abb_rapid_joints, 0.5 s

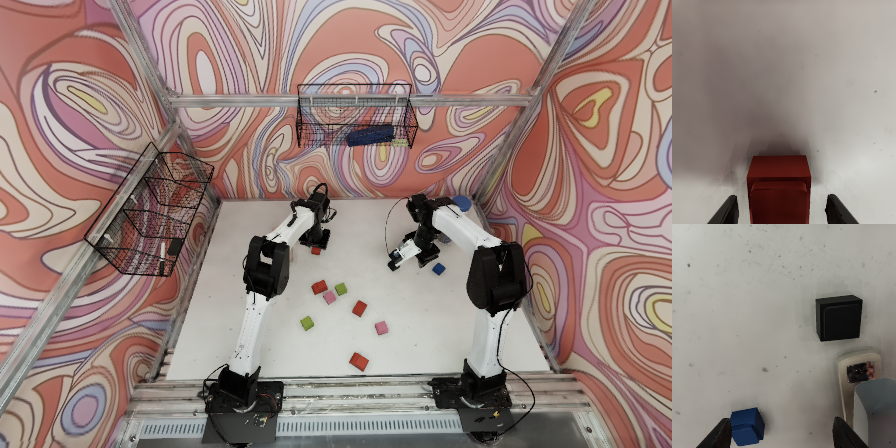R joints 13 117 98 -72 0 -103, 379 -216 89, -1 0 -100, 90 43 -1, 60. L joints -21 141 123 -63 -1 -5, 481 124 24, 14 -3 -99, -26 -97 0, 51. Camera -116 59 876, 64 -1 -77, -2 -100 0
T_ROB_R: MoveAbsJ [13.4,116.9,98.3,-71.5,0.4,-102.6], vmax, fine, tool0;
T_ROB_R: g_MoveTo 60.4;
T_ROB_L: MoveAbsJ [-20.6,140.7,122.8,-63.2,-0.9,-5.4], vmax, fine, tool0;
T_ROB_L: g_MoveTo 51.4;

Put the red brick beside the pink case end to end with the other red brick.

T_ROB_R: g_MoveTo 61.7;
T_ROB_L: MoveAbsJ [-20.5,140.3,120.3,-60.3,-1.1,-5.6], vmax, fine, tool0;
T_ROB_L: g_MoveTo 51.3;
